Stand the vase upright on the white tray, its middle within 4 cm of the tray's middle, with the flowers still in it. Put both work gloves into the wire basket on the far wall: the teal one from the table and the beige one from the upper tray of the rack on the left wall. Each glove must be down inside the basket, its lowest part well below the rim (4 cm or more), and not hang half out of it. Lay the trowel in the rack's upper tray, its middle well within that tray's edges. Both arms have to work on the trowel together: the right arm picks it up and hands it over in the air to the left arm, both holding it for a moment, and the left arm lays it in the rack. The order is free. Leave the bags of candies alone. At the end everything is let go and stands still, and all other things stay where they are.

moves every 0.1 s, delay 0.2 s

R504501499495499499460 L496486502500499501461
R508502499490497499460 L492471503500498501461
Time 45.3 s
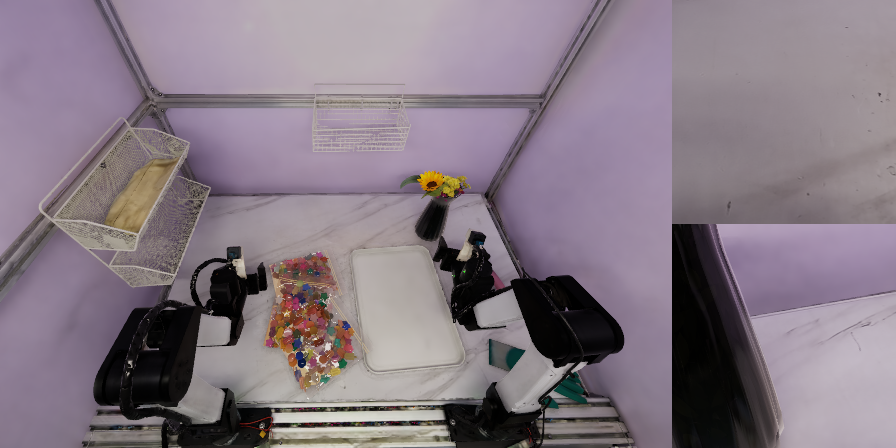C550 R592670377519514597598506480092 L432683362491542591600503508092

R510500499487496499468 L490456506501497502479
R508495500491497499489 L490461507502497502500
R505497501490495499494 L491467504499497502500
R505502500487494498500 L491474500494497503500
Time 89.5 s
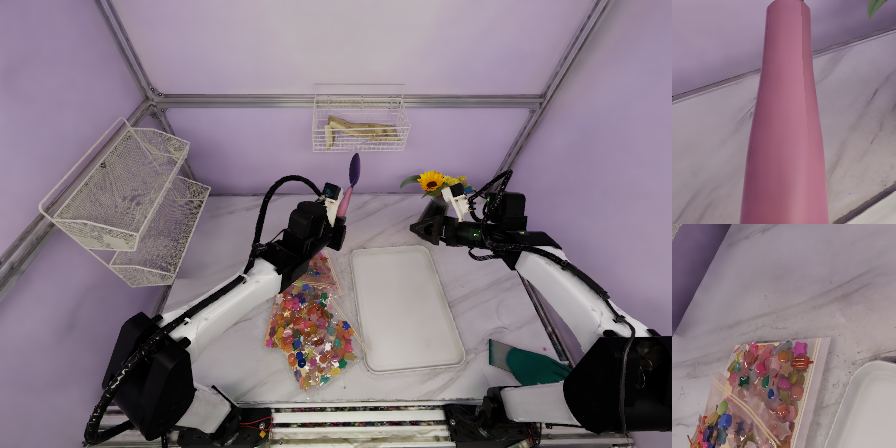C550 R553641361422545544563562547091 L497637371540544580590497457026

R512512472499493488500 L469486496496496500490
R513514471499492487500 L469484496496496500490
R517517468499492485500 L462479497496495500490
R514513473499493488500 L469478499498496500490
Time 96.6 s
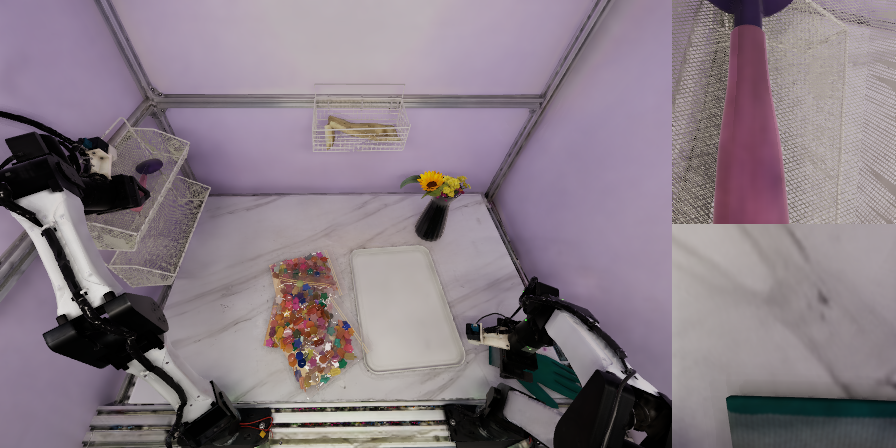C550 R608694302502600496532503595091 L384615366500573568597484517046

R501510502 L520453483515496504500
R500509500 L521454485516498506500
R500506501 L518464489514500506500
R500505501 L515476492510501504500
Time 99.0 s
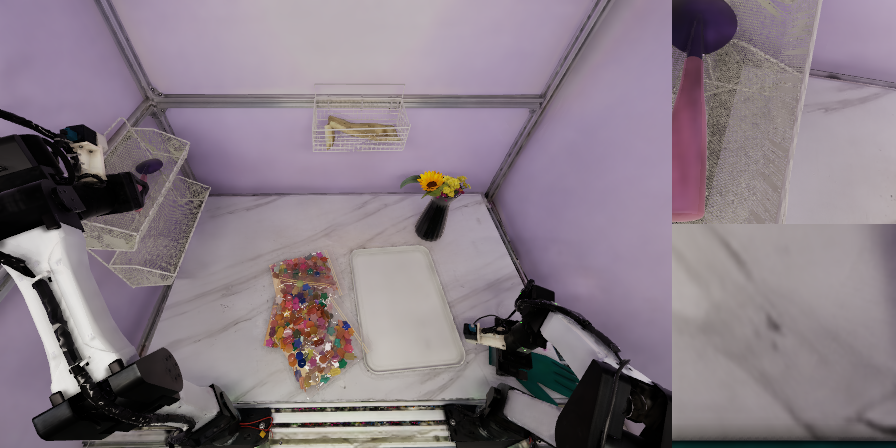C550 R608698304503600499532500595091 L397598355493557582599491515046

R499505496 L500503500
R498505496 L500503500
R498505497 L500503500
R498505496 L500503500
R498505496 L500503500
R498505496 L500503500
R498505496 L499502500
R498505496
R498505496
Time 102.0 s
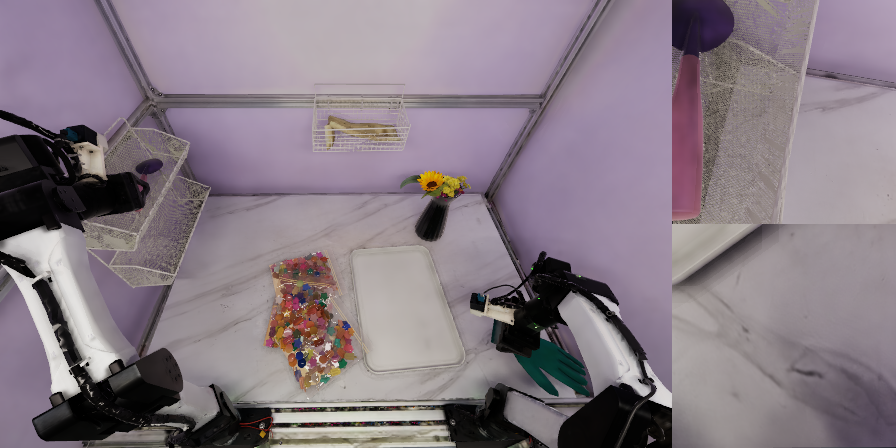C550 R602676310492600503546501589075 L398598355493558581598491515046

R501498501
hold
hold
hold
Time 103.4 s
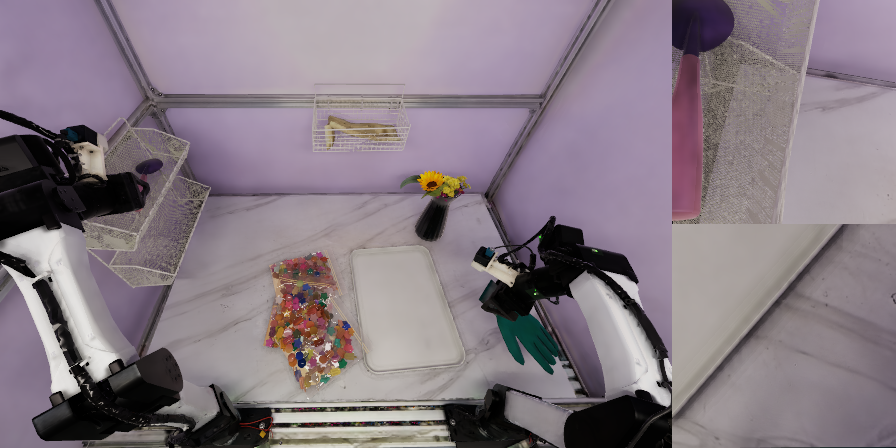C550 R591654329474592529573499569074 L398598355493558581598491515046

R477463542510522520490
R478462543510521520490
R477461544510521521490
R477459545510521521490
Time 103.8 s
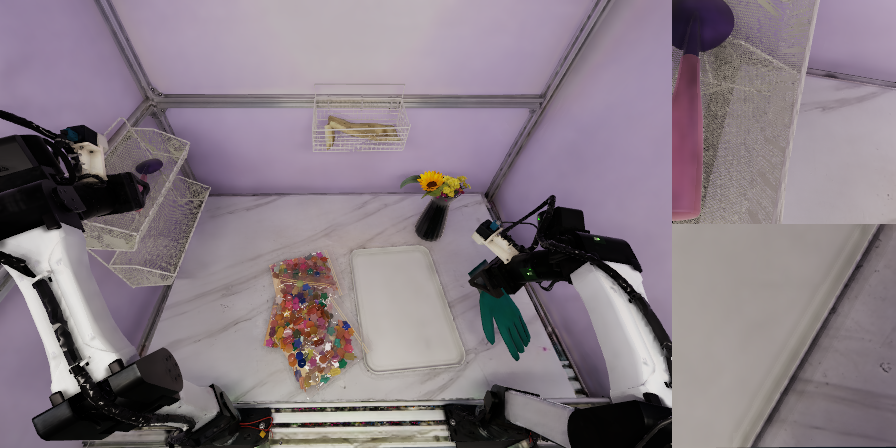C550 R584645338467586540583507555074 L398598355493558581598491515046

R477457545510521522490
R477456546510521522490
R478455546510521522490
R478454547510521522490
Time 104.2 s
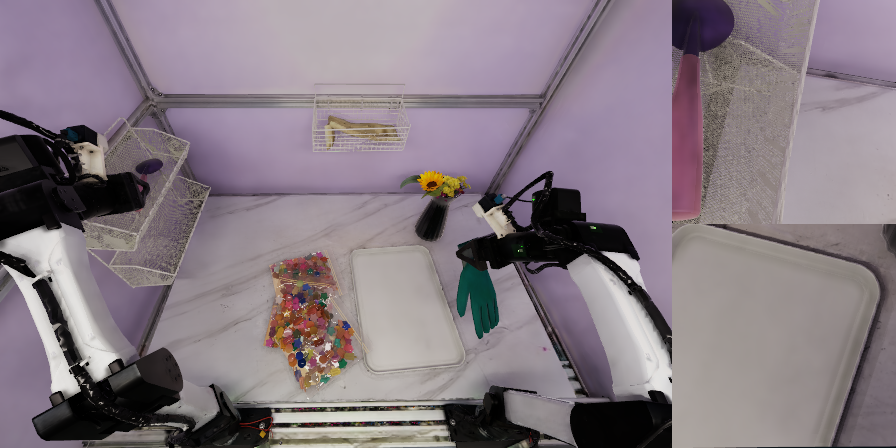C550 R577634349461576552590520539074 L398598355493558581598491515046

R480453547510521522490
R481452547511522521490
R483452547511523521490
R484451547511523521490
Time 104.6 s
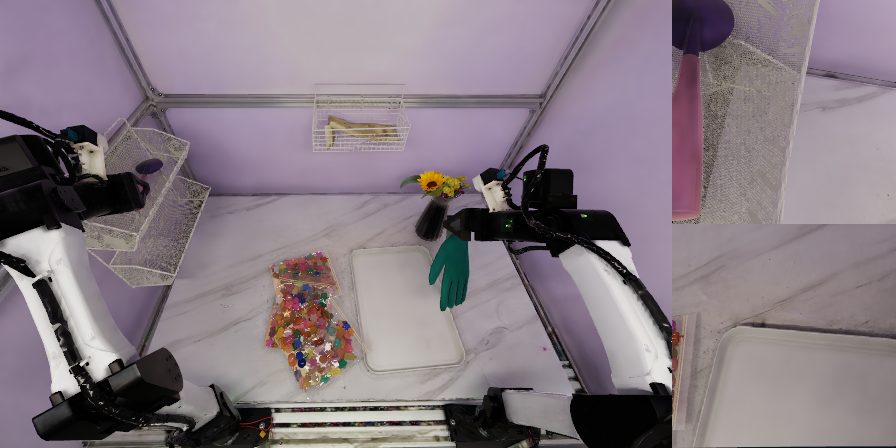C550 R568623359457566562590537524074 L398598355493558581598491515046

R486450547512523521490
R487449546513523521490
R488450545513523521490
R489449544514523522490
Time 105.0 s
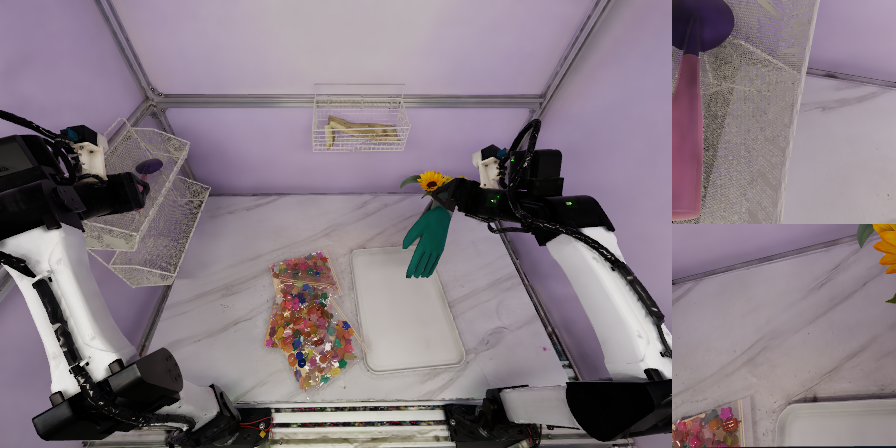C550 R560612371459554574584554508074 L398598355493558581598491515046

R490448543515523522490
R491448542515523523490
R491447541516522523490
R491447540516522523490
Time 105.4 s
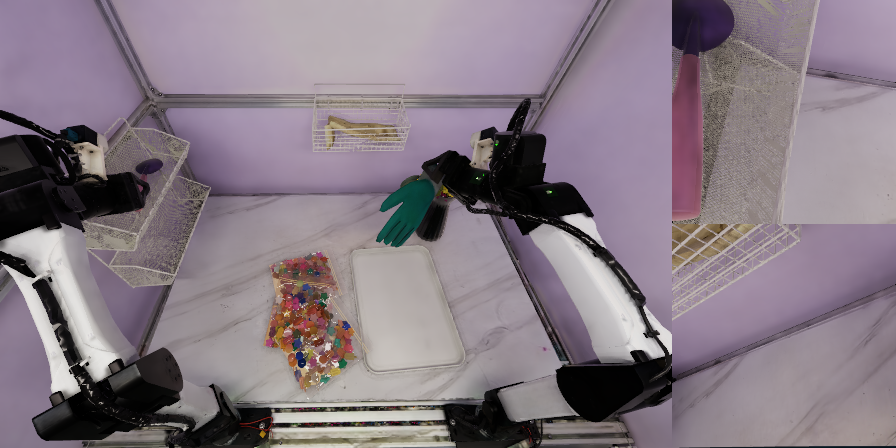C550 R554602381464542583573568498074 L398598355493558581598491515046

R492448538517522524490
R493449536517522524490
R494451535517522524490
R495451535518522524490
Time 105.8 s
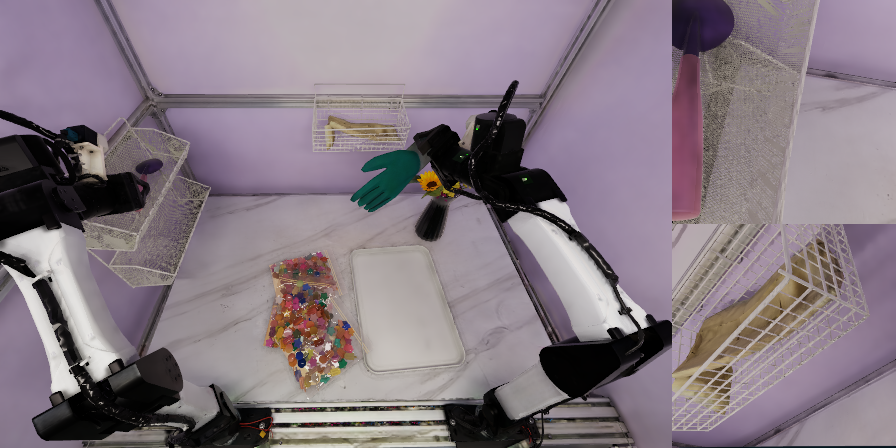C550 R548594389471530591560580493074 L398598355493558581598491515046

R495454534518522524490
R495457533519522524490
R494462534519522524490
R493465534519522524490
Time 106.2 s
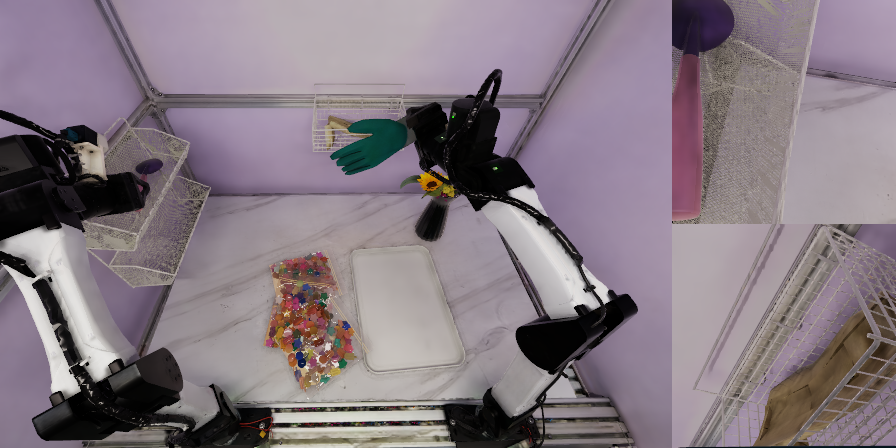C550 R541584401484514598540591493074 L398598355493558581598491515046

R495474533518521520490
R498482529517519515490
R501489524514516511490
R503488520513514509490
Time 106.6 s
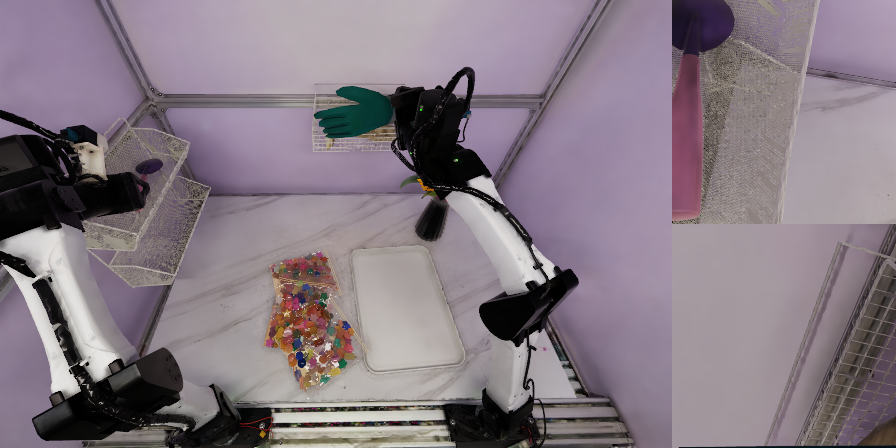C550 R536581411498502600527596498074 L398598355493558581598491515046

R504485514512511508490
R504486509510509505490
R503490507508506502490
R504491505507505501490
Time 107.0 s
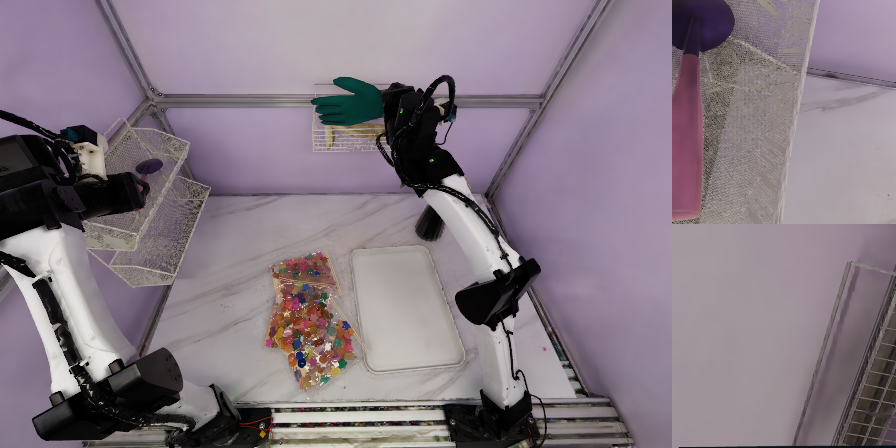C550 R535581416505497600523597502074 L398598355493558581598491515046

R502496504504502495490
R502499505501500489490
R501499505501500489490
R502501505499498486490
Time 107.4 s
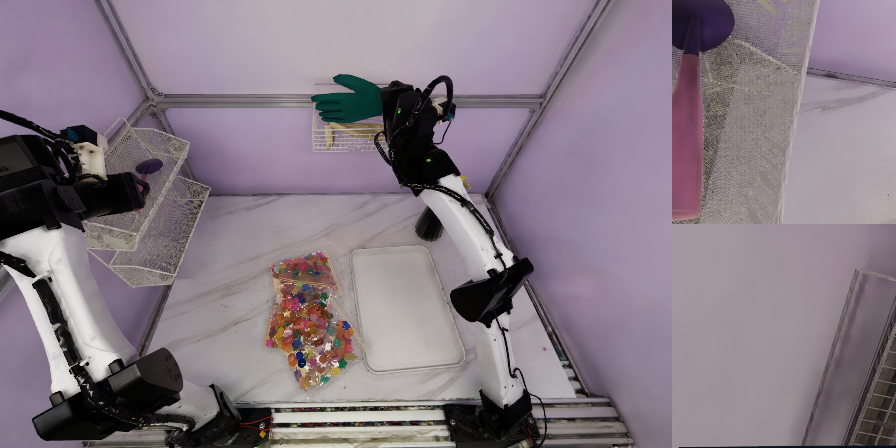C550 R534581416505496600528596502074 L398598355493558581598491515046

R501504506497497483490
R501505506497497485490
R502504507499499489490
R504507508499500493490
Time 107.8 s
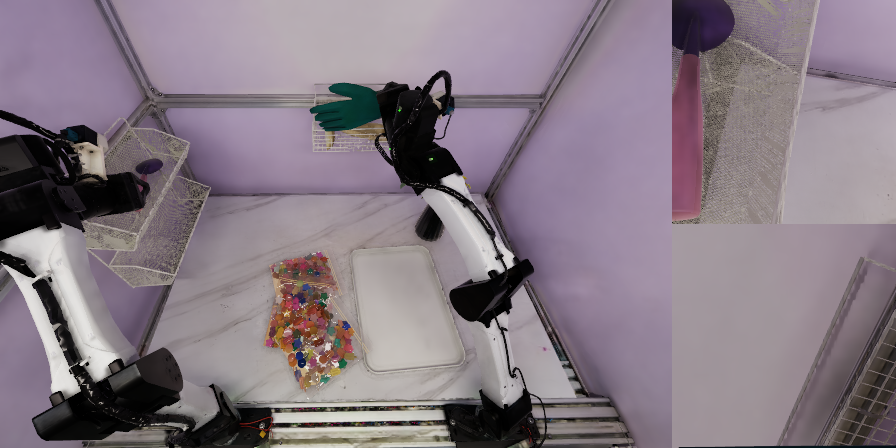C550 R533580415500499600538592501074 L398598355493558581598491515046

R504509509499501494490
R503509509499501495490
R503509509500502495490
R504510509499502496490
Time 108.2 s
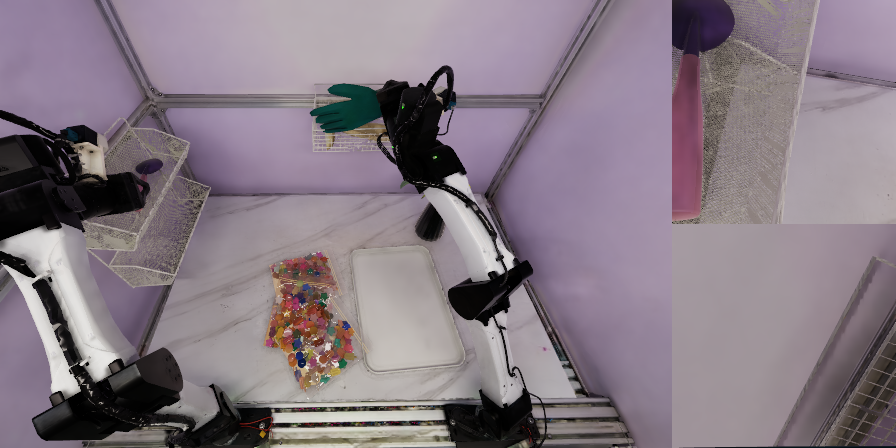C550 R533580415498499600540592502074 L398598355493558581598491515046

R504511508499502496490
R503511507498502497490
R504511506498502497490
R503509503497502497490
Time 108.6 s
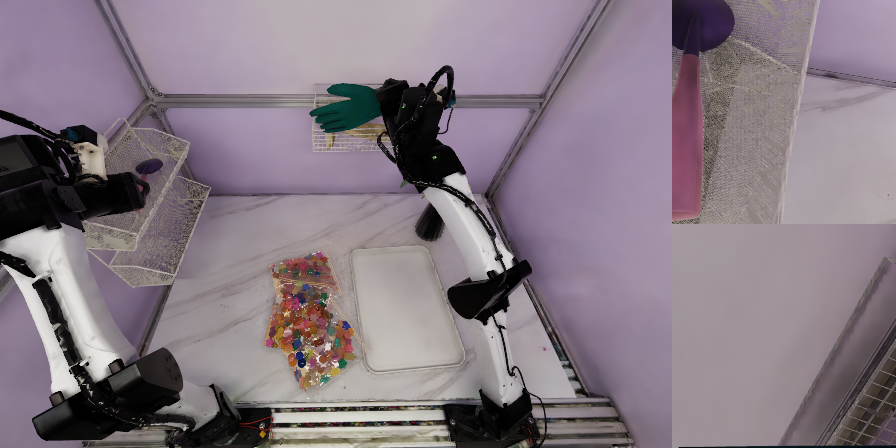C550 R533580416498496600541591504074 L398598355493558581598491515046

R503509503497502497490
R503509502497502497490
R503509502497502497490
R502509502497502497490
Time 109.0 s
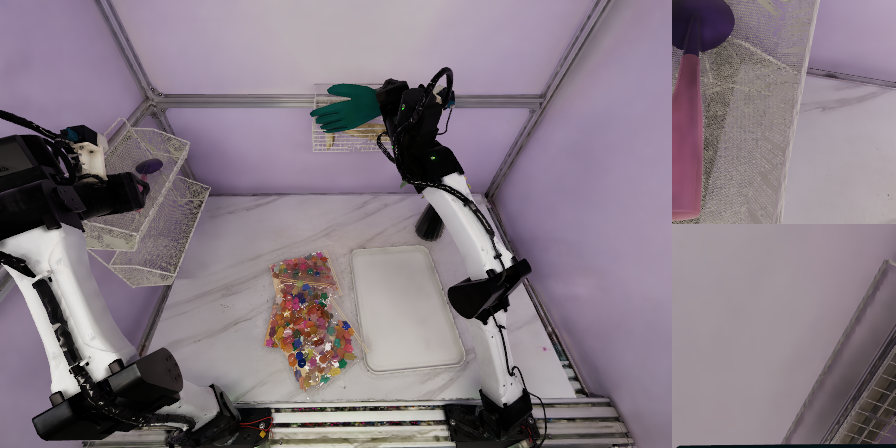C550 R533580417498496600541591505074 L398598355493558581598491515046

R502507501497502497490
R502507500497502497490
R502507501497501497490
R500508502497500498490
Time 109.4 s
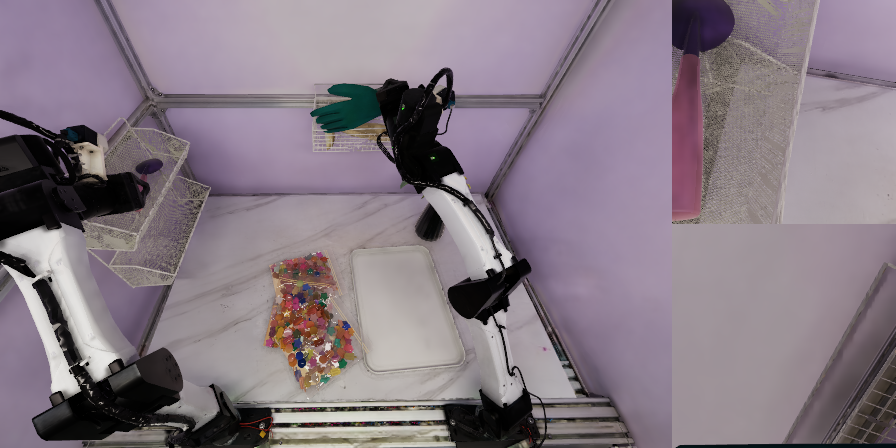C550 R533579417499496600541591504074 L398598355493558581598491515046

R500508502497500498490
R500507501497500498490
R499508502498500498490
R499507502
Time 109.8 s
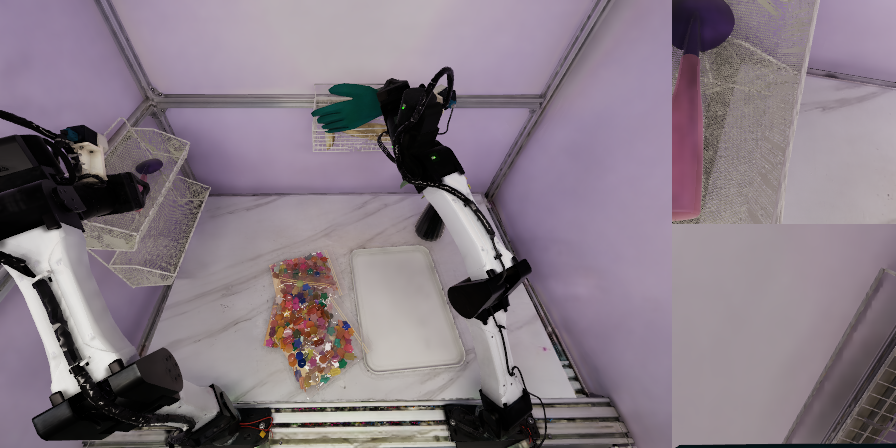C550 R534579417499496600541591504074 L398598355493558581598491515046

R499508502
R498507501497500498490
R498507501497500498490
R498507501497500498490
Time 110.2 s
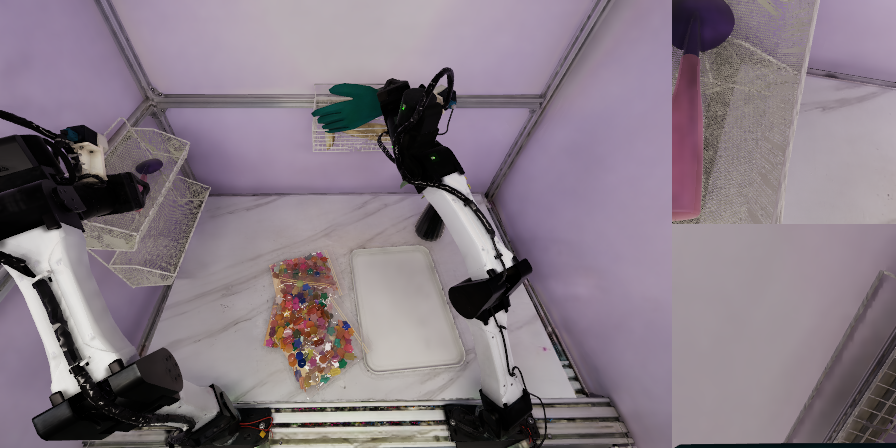C550 R534579417500496600541591504074 L398598355493558581598491515046

R497507502
R497507502
R497501502501499505490
R497495501504499512490
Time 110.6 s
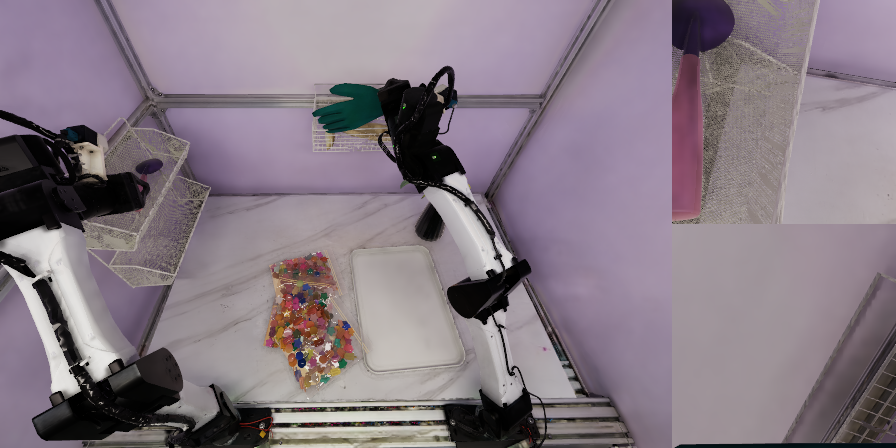C550 R534579416500497600541591503074 L398598355493558581598491515046

R497495506508500510490
R496494509510501508490
R496466503520500513460
R498441495525499514466
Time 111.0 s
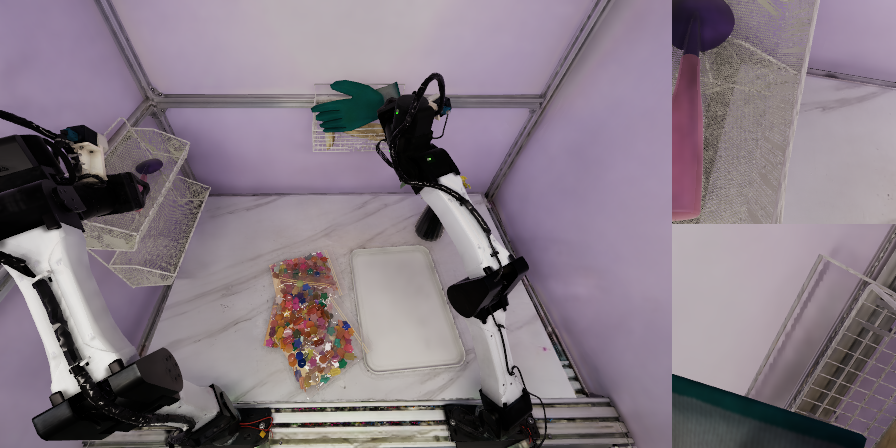C550 R534594421503508600550586491034 L398598355493558581598491515046

R498439494525499512486
R500500500500500500500
R500500500500500500500
R500498499501500504500
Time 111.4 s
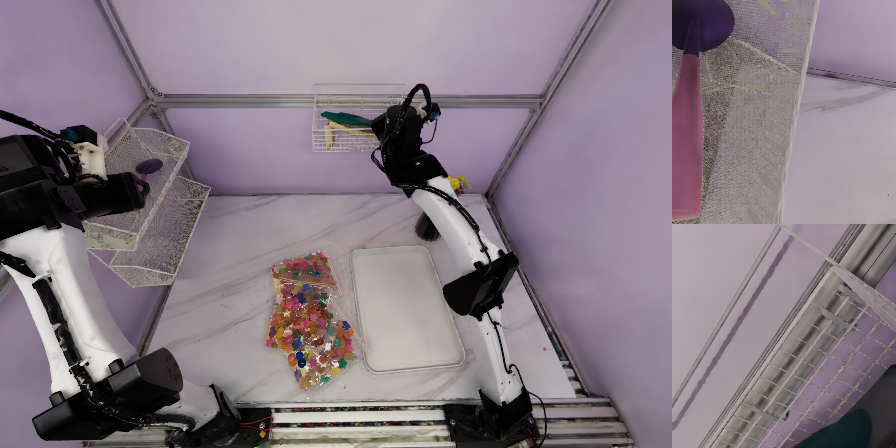C550 R533597424505507600558581492000 L398598355493558581598491515046

R500497500502500507500
R499497500502500509500
R499497500502500510500
R499497501502500511500
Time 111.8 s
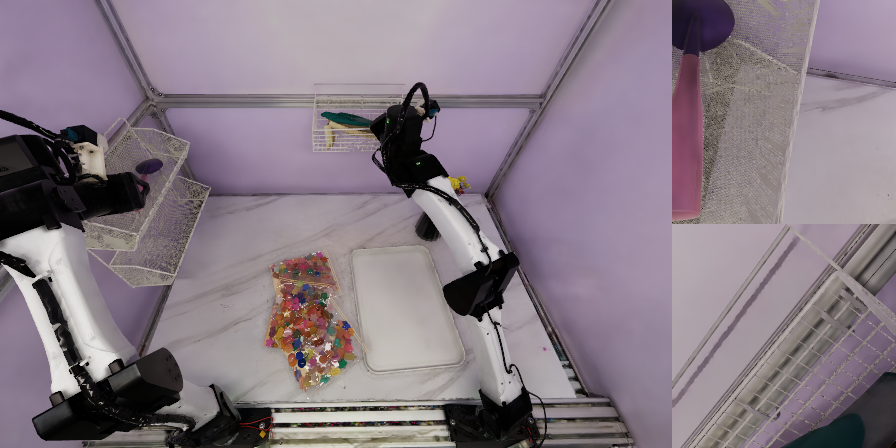C550 R534597423505508600563577491000 L398598355493558581598491515046

R500490498505500511500
R501484496508500511500
R502479491509500510500
R502473487511500510500
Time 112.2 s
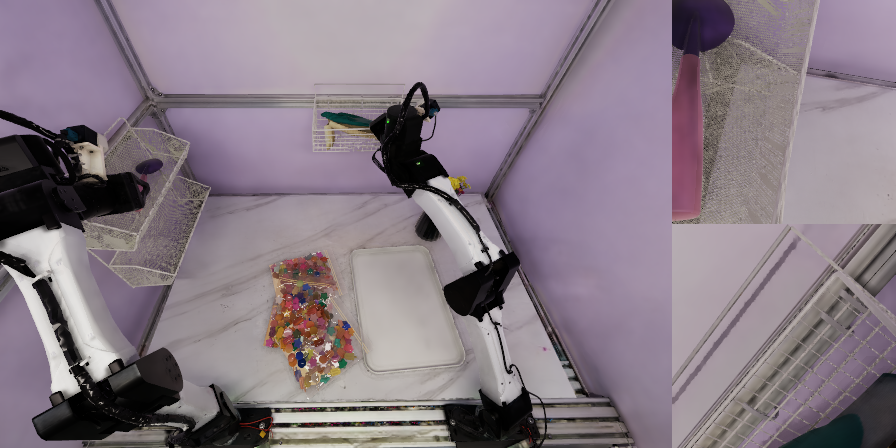C550 R534597422505508600564576491000 L398598355493558581598491515046

R505471475510499507500
R508469463510498504500
R506467466510498506500
R508471466512498506500
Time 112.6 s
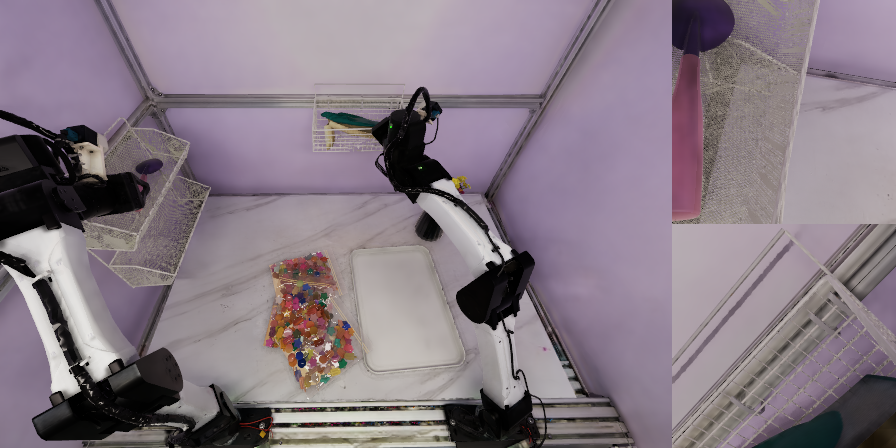C550 R537598418505509599570570490000 L398598355493558581598491515046

R510465466517496508500
R509436467524496514500
R505393473533497523500
R500368483539498529500
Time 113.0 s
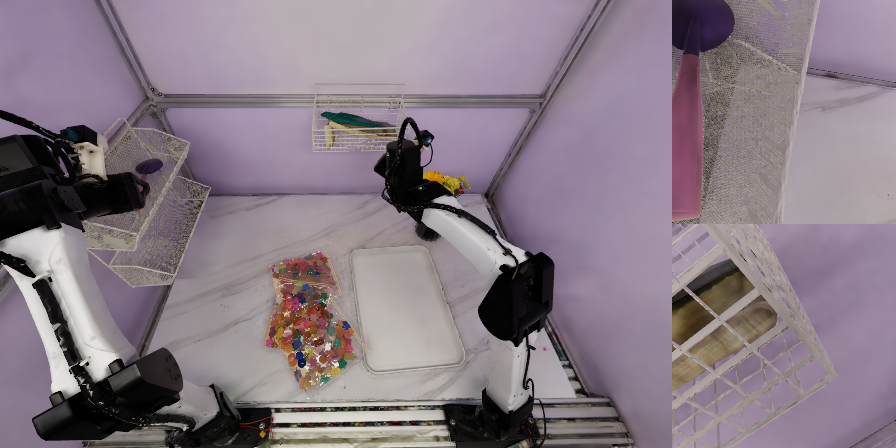C550 R541627410509533594585546476000 L398598355493558581598491515046

R498375484538498530500
R497385486536498529500
R497388486535498529500
R498393486533498529500
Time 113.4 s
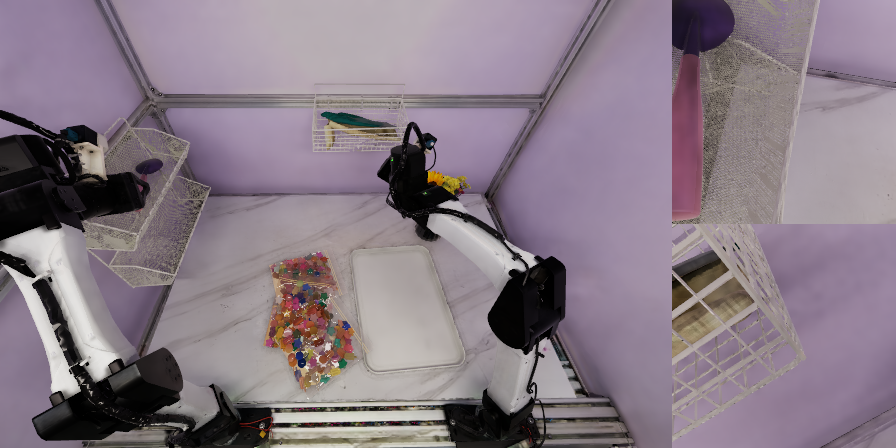C550 R542621409508527596585548479000 L398598355493558581598491515046

R499405488530498526500
R506435483524498519500
R511475483517498509500
R515509485511498501500
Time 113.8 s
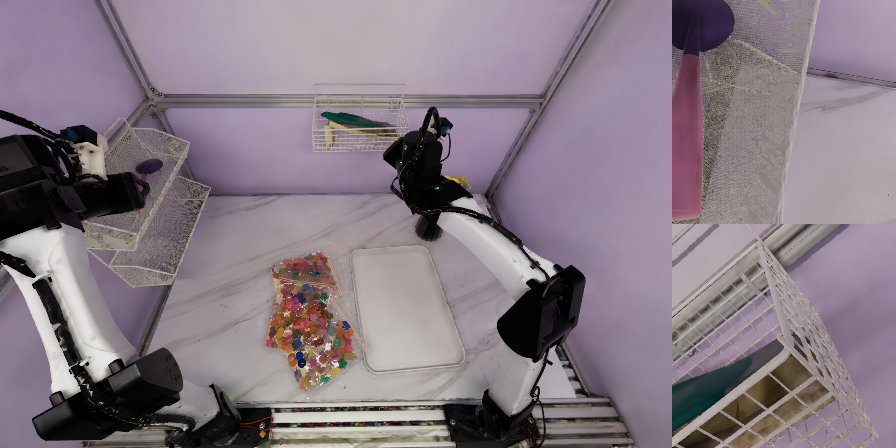C550 R543599406504510599577563491000 L398598355493558581598491515046

R515526488508497496500
R512516497509498497500
R513511496510498496500
R514507494512498496500
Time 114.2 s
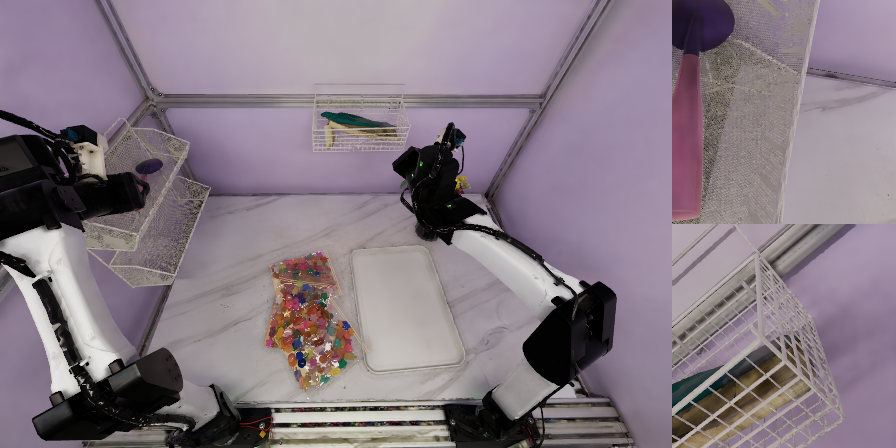C550 R548609399502511599581559492000 L398598355493558581598491515046

R519514489512497494500
R515505494512498496500
R515505494512498496500
R514507493513498495500
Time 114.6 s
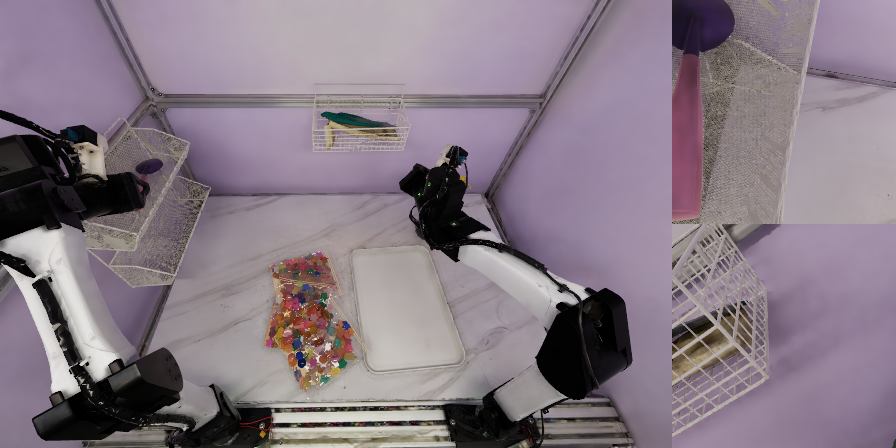C550 R554618396501510599586550494000 L398598355493558581598491515046

R519517489512498493500
R515507493511498496500
R515505492512498495500
R515505489513498495500
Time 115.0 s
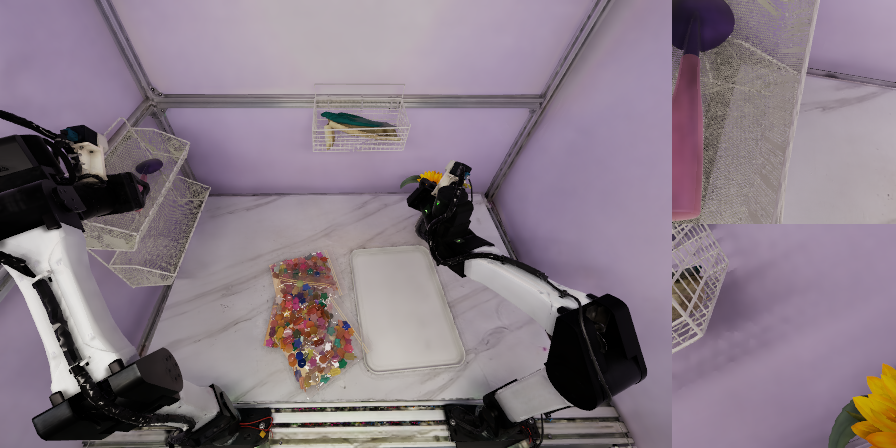C550 R559628393500510599590543495000 L398598355493558581598491515046

R520514485512498493500
R515507490511499495500
R514506490511498495500
R513505487512498494500
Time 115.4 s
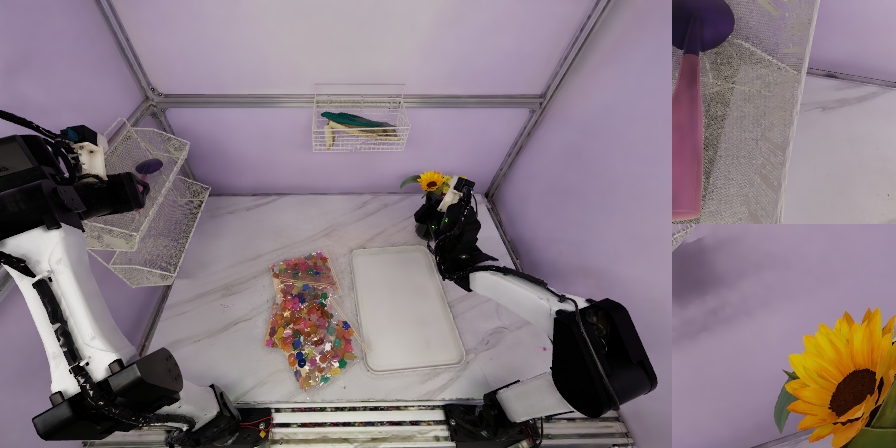C550 R565637389500510599594535497000 L398598355493558581598491515046

R519515483511498492500
R514507488511499495500
R513506488512498494500
R512507487513498493500
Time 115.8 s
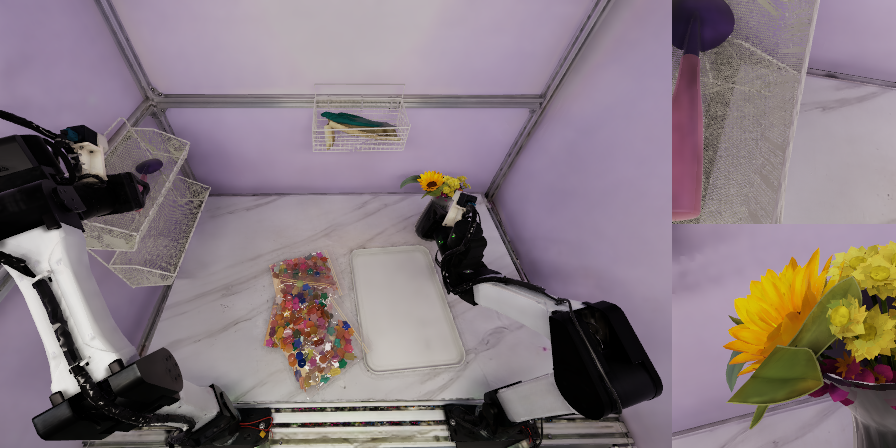C550 R571645385499511599597526498000 L398598355493558581598491515046

R515516485511498492500
R512513488509498494500
R508510495509498495500
R505509499510498495500
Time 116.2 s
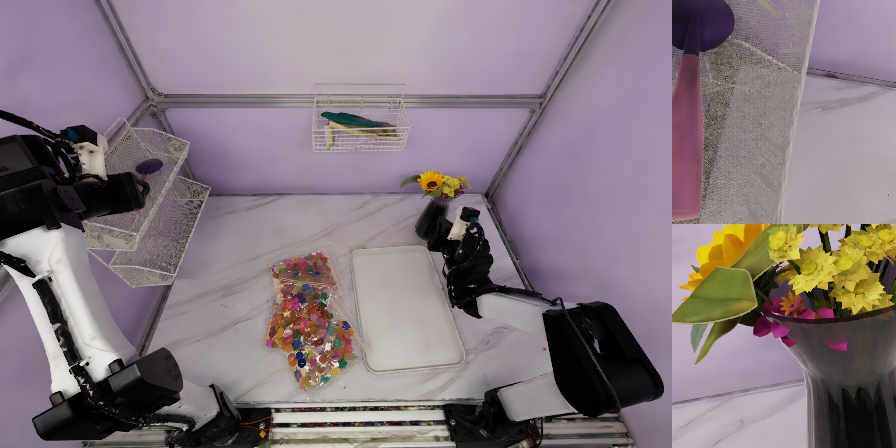C550 R575652381498508600599517501000 L398598355493558581598491515046

R505512500509498496500
R505512499508498496500
R505506498508498497500
R503501498509498498500
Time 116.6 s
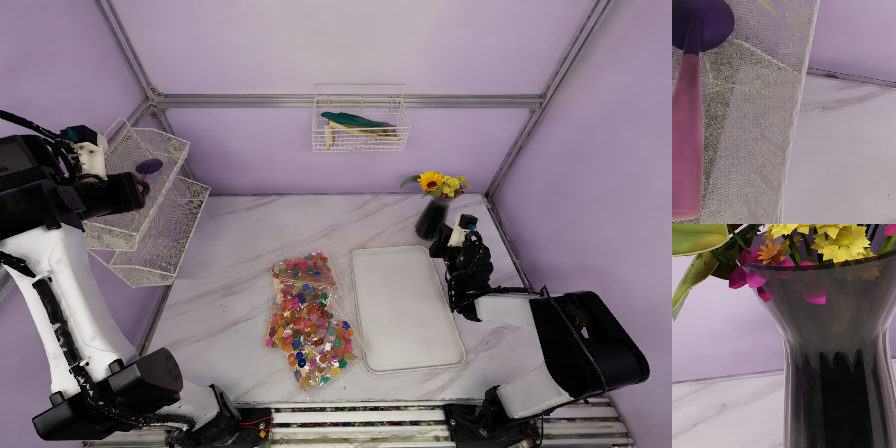C550 R577657381497508600599512502000 L398598355493558581598491515046

R503502497508499499500
R503504497507499499500
R504505497507499499500
R504505497507499499500
